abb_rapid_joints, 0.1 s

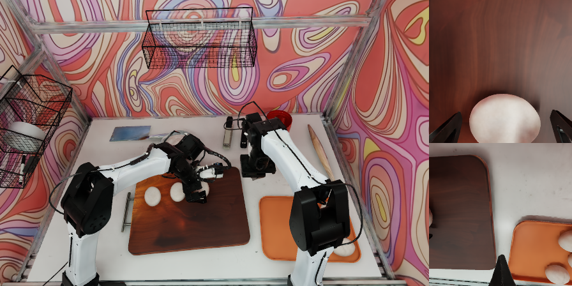R joints 19 106 94 -75 -2 14, 337 -185 140, 5 6 -100, 8 -100 -5, 0. L joints -38 120 91 -47 13 38, 338 -2 53, 6 -32 -94, -97 -22 2, 98. Camera -100 -99 854, 63 5 -78, 4 -100 -4
T_ROB_R: MoveAbsJ [18.5,105.7,94.4,-75.4,-2.2,13.7], vmax, fine, tool0;
T_ROB_R: g_MoveTo 0.0;
T_ROB_L: MoveAbsJ [-38.0,119.6,91.5,-46.7,12.6,38.3], vmax, fine, tool0;
T_ROB_L: g_MoveTo 98.1;

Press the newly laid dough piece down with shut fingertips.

T_ROB_R: MoveAbsJ [20.7,106.6,94.8,-74.5,-2.2,16.0], vmax, fine, tool0;
T_ROB_L: MoveAbsJ [-36.4,114.4,91.5,-50.9,14.7,39.0], vmax, fine, tool0;
